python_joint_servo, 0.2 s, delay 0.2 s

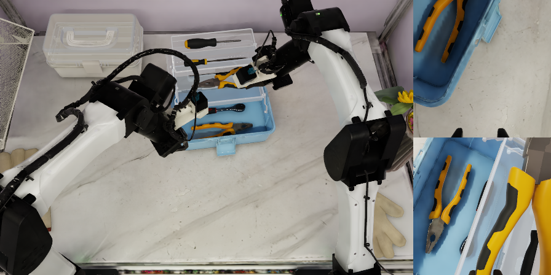R joints 12 135 135 -82 -35 -107, 452 -104 169, 0 59 -81, 85 43 31, 12. L joints -31 100 83 -57 18 23, 304 62 145, 7 -40 -91, -84 -52 16, 21. Camera 1 4 855, 41 0 -91, 0 -100 0
right.servo_j([0.206, 2.348, 2.364, -1.427, -0.610, -1.871])
right.gripper.move(0.012)
left.servo_j([-0.547, 1.750, 1.455, -1.000, 0.310, 0.407])
left.gripper.move(0.021)

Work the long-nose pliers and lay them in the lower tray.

right.servo_j([0.206, 2.350, 2.364, -1.427, -0.612, -1.871])
right.gripper.move(0.000)
left.servo_j([-0.555, 1.753, 1.475, -0.922, 0.248, 0.433])
left.gripper.move(0.020)
